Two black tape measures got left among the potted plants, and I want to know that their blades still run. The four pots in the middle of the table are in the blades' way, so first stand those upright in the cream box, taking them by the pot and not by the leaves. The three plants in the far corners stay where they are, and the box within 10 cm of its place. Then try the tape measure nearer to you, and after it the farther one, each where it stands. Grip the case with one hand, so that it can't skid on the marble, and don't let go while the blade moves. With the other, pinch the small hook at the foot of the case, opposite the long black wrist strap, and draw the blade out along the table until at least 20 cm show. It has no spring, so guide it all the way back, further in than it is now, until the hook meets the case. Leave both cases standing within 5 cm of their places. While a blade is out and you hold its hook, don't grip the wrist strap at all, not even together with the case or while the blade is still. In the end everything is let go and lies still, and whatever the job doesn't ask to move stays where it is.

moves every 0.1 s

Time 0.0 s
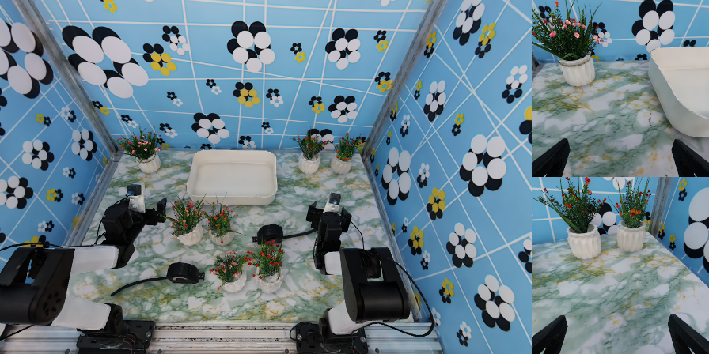C551 R565697374525530592597499474093 L409695378507532595600499492093

R496495493497497499460 L504494493495502502460
R491490486495493499460 L508487485490504503460
R485482476492488498470 L513480476484507505469
R481481469489485497491 L517477472480509507490
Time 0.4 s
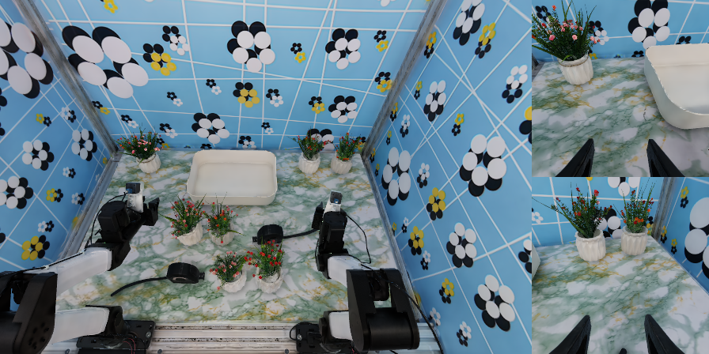C551 R563689371520530593598499479047 L411688374509537592599501490046

R476490461483482495495 L520491464474510508495
R474501456478480494500 L521508456468510508500
R471509453475478494500 L520519449465510509500
R469510452475477494500 L518519447466509510500
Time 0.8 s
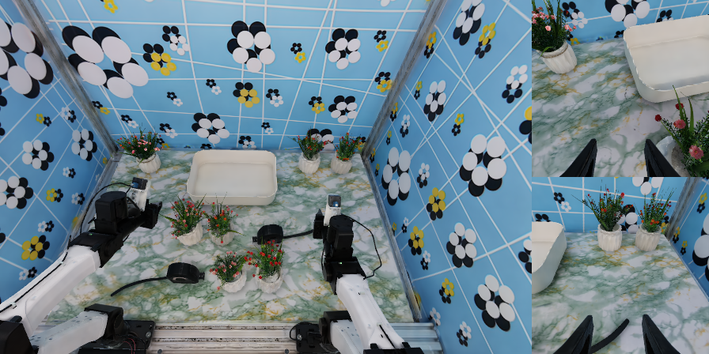C551 R557682359507540592600493496044 L419684364516558580597503478044

R467513450476476494500 L516514449470508509500
R466514447476476494500 L512509453474507509500
R467514446477477494500 L506506461479505508500
R467511445478477495500 L503503469484503506500
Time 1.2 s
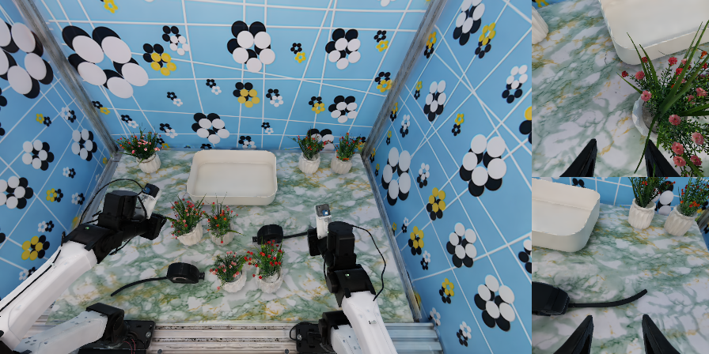C551 R547683345490556582598490519044 L424686352518576562595504468044

R469509444479478495500 L499502480490501505500
R471508444480478495500 L498500488494500503500
R473507445481479494500 L498498494497499502500
R476506447482480495500 L498495497
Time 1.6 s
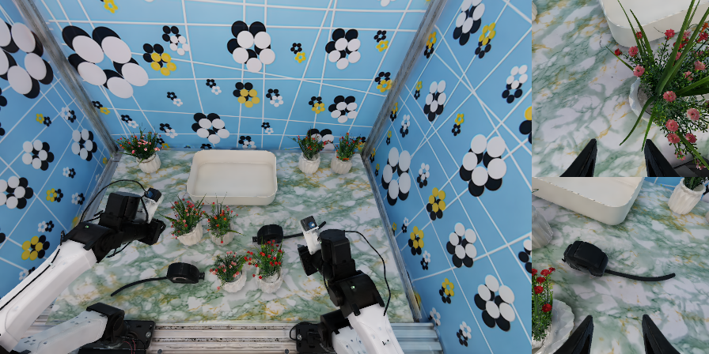C551 R538683332477566571591490539044 L424688348516581556594504467044

R480505453483483495500 L499493499
R486503459486487496500 L499493500
R491502469489491497500 L500493501
R495501476492495497500 L500496500
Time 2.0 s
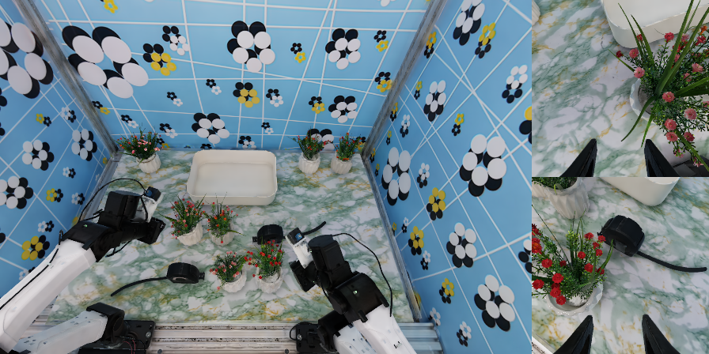C551 R531685319467577554581494558044 L424686348515581556594505467044

R499500485495499498500
R501498491497500499500
R503497497
R503496498
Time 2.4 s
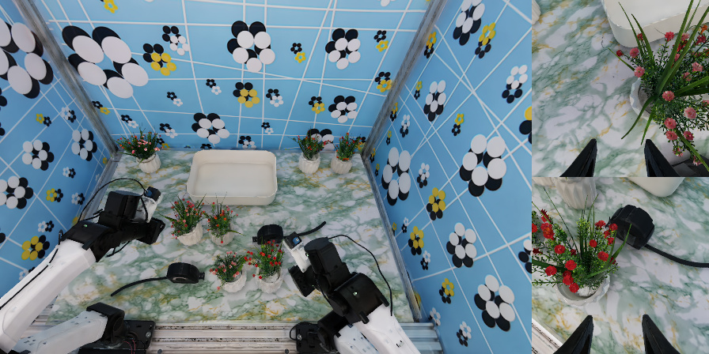C551 R530686317467580551580495560044 L424686348515581556594505468044

R502495499
R501495499
R501495499
R501498499
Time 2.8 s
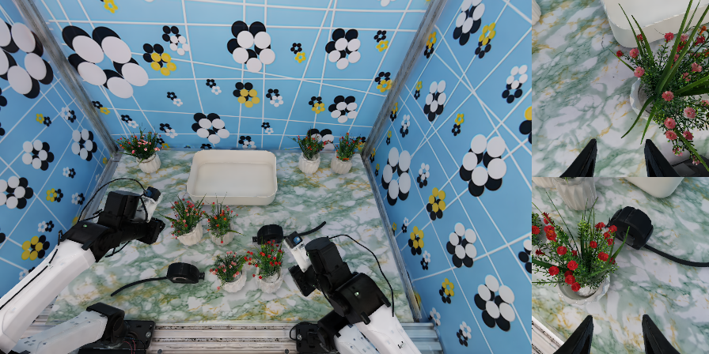C551 R530684316467579551580495559044 L424686348515581557594505468044

hold
hold
hold
hold
R492504506 L505504509
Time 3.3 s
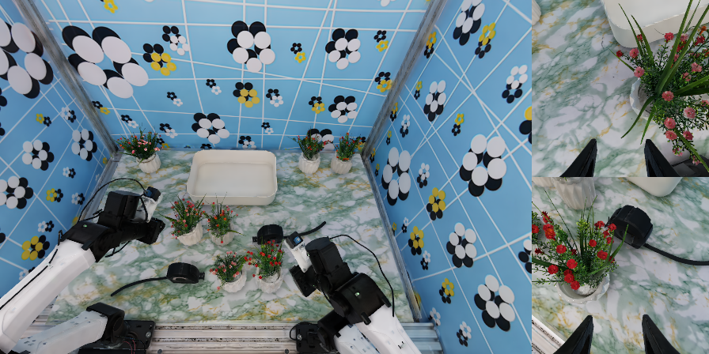C551 R531684316468580551581495559044 L424686348515581556594505468044

R485509512 L511509516
R475515520 L517515527
R469521527 L521519535
R474518524 L516513532
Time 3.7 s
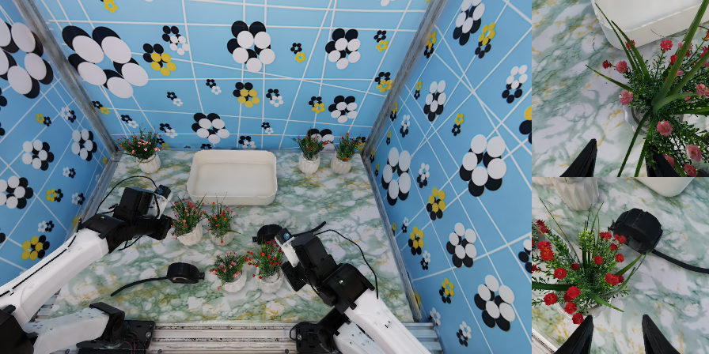C551 R524689321469582548580495560044 L429692354515583553594505466044

R478518522503502502500 L513513529504499499500
R481518520504502503500 L510514525505499499500
R485515515504501503500 L508513520504499499500
R489517512503500502500 L505518514
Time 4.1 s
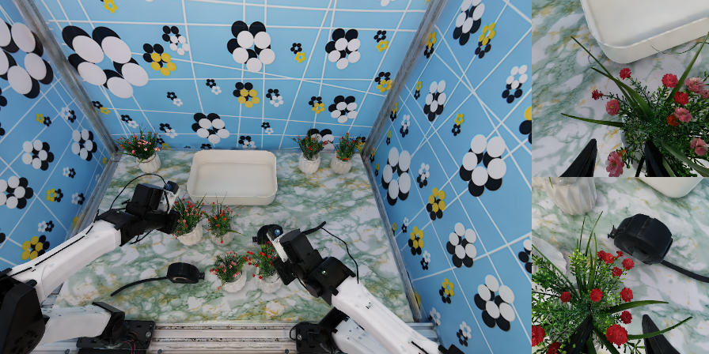C551 R520694325469582549581495559044 L432695360516581556594505466044

R492517509503500502500 L502521510
R493518507503500502500 L501525506
R495516505 L500525503
R495514505 L499522502
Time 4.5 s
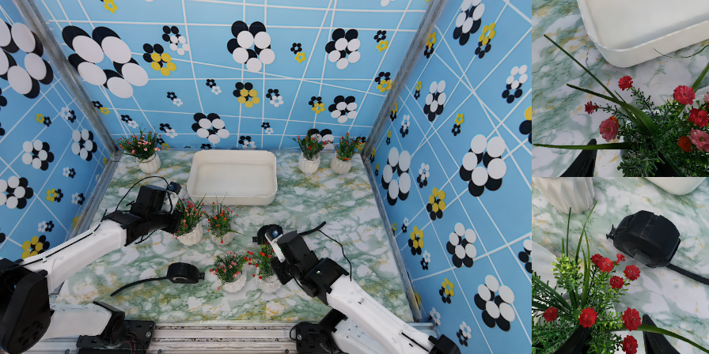C551 R519699327469581550581495558044 L433698363516580558594505467044

R495512504 L499519502
R496513504 L499520501
R497514503 L498522500
R497514502 L498522499
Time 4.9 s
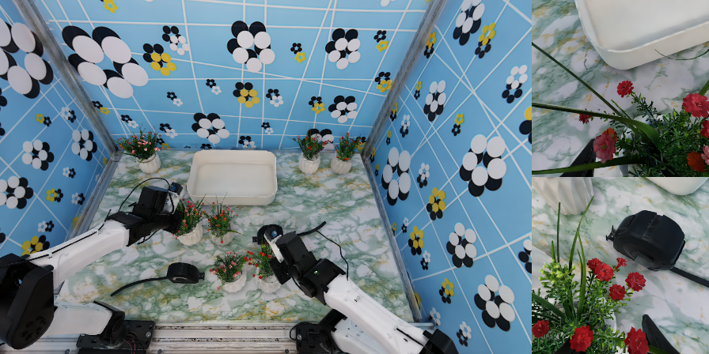C551 R518701328468580551581495558044 L434701364516580558594505467044

R497514502 L498522499
R498511501 L498518498
R499511500 L498516498
R501512498 L497514497
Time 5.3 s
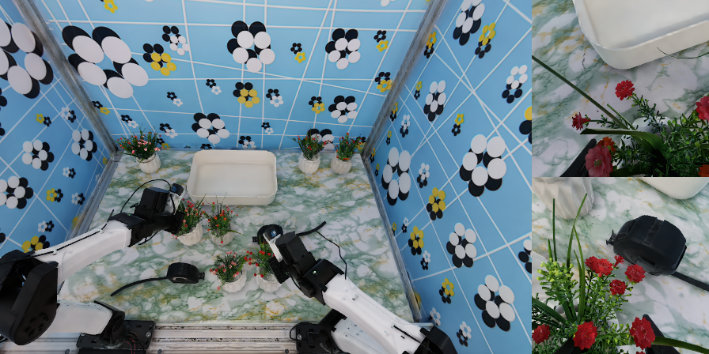C551 R517702329467579552581495558044 L434702365517579559594505467044

R501512497 L497514497
R502512497 L497514496497499501500
R502512497 L497515496497499501500
R502511496498499498500 L497513496497499501500
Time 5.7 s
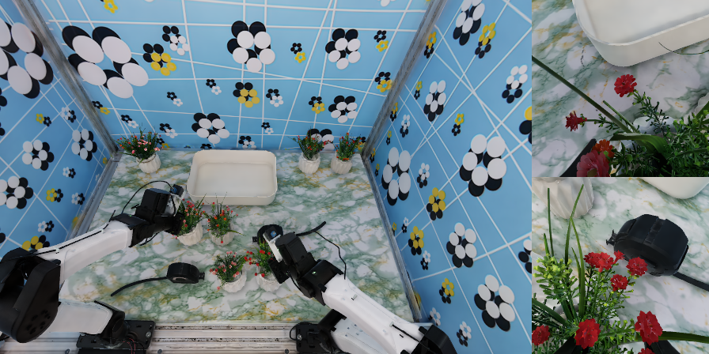C551 R517703329467579552581496558044 L433705364516580557594505467044

R502509497 L498507497
R500503499
hold
R499498501
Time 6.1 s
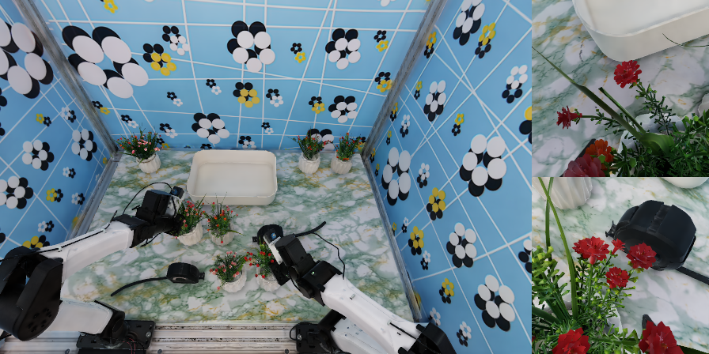C551 R517705328468580550581495558044 L433706364515581557594505467044

R499498501
hold
hold
R500499500500499500460 L500500500500500500460
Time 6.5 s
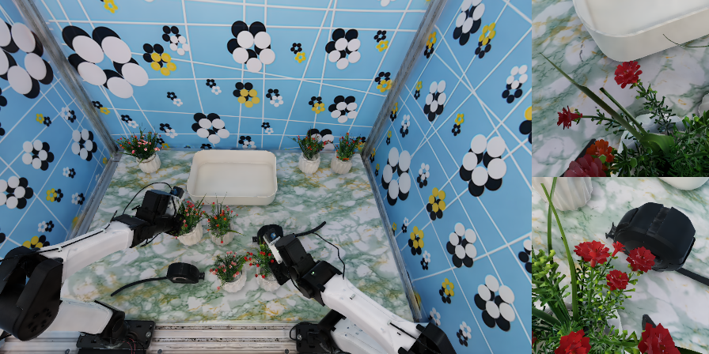C551 R517705328468580551581495558034 L433706364516581557594505468034

R500499500500500500460 L499500500500500500460
R500499500500500500477 L499500500500500500476
R501502499499501499488 L500502499499501501485
R501501499499500499488 L500502498499501501485
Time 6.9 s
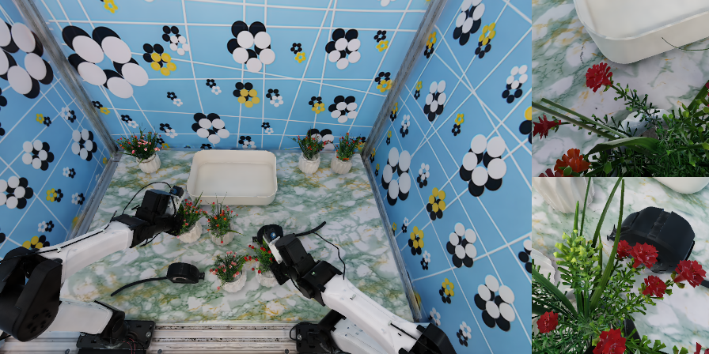C551 R517704329467580551581495559013 L433705364516580558595504468015

R501501499499500499488 L500502499499501501485
R501490499 L499491499
R501479499499501499490 L500480499
R501462500500503500490 L500462499
R498445503502503502490 L501445501501500500490
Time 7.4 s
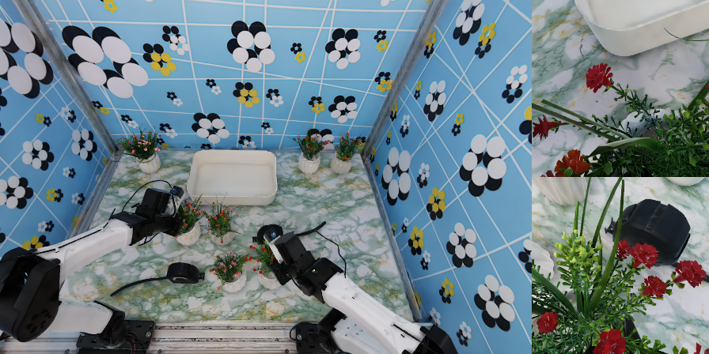C551 R519703327471583548581494559013 L433705362514583554595505468015

R495427506505505505490 L502423506505499499490
R496420506504506505490 L503411509507499498490
R497435523503507504490 L505424527505498498490
R499452540502508503490 L507443541503498498490
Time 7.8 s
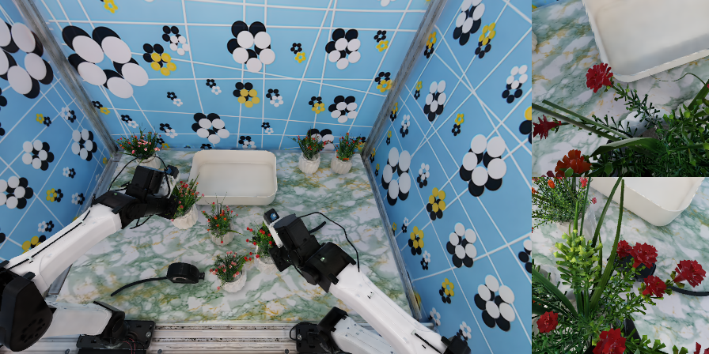C551 R516679332470579554584494555013 L434681368514581557595506469015

R499477558501508502490 L508470557
R497488567502506502490 L507490565
R491487572505503504490 L507495569501498499490
R485479579509501507490 L509489573504499498490
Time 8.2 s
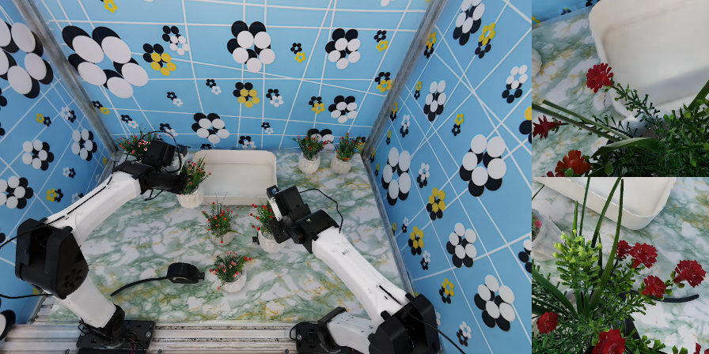C551 R519682351482584550589492546013 L436682388510584554596507471015

R483473584511501509490 L512481576506499497490
R483473586512501509490 L512478577507499496490
R484475585512502508490 L510483572507500496490
R486477583511502507490 L509491564506500496490
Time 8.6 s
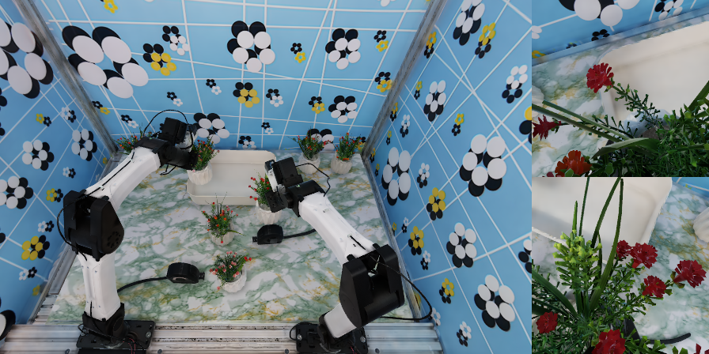C551 R517682375482583554591493541013 L440682413510581557596507474015

R487478582511502507490 L508501554506500497490
R489478583510502507490 L508506549507500496490
R490479582510503506490 L508513540506500497490
R491480581509503506490 L507516537507500497490
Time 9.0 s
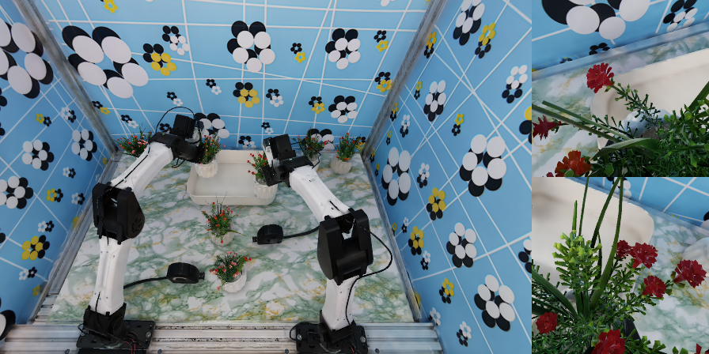C551 R514681400483579559593493536013 L443691426509581557596507474015

R492485574508503505490 L505513533507500496490
R493491568507503505490 L504508531508500496490
R494499558507503505490 L503498529510500496490
R493505552508503505490 L503490526511500495490
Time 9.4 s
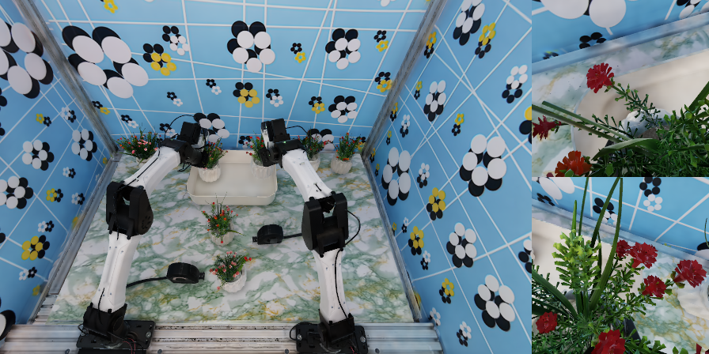C551 R512683421484576563594492533013 L443703430508583556596507475015

R494513542507504505490 L503487520510500496490
R494517539507505505490 L503489516508500496490
R496514536508505505490 L502496510505500497490
R496508535510505506490 L501504505501500497490
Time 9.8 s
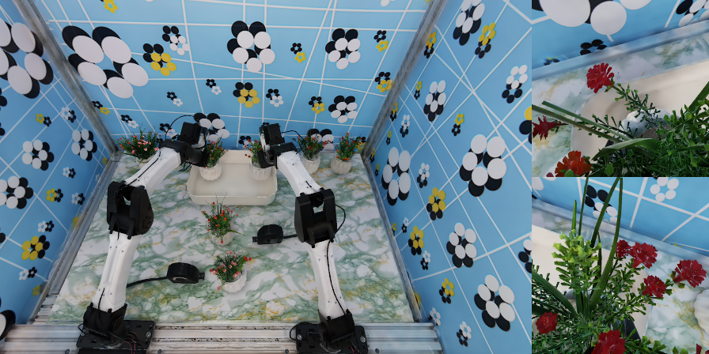C551 R510697429485578561595493531013 L443703432509581558597507475015

R496498530511504506490 L500503504
R497490527511503506490 L501498506502500497490
R498486522510503505490 L501497506503500497490
R498487519509502505490 L501497506503500497490
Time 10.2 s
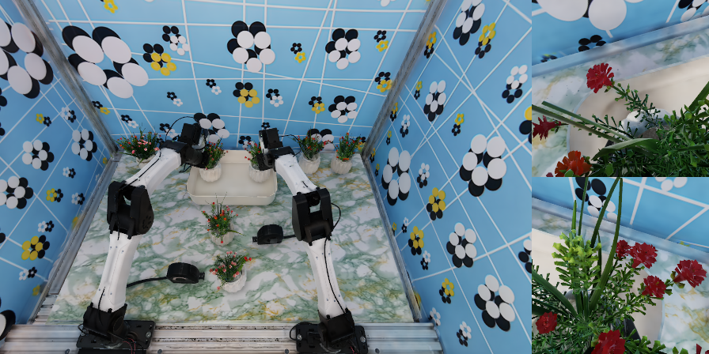C551 R510702431486577562595493530013 L443704432509582557597507475015

R499492514506502504490 L501497506503500497490
R500498510504502504490 L502496506502500498490
R500498509504502504490 L502496505
R500496509504502504490 L502496505
